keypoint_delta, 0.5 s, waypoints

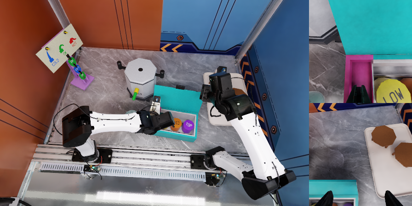R 269 636 396, 12 71 70, 98 0 -18, 68. L 18 804 355, 11 73 67, 98 1 -18, 7. Camera 913, 2 89 46, 100 -2 0

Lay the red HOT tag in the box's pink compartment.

R500500500496501501505501499 L501508498496505494506505492
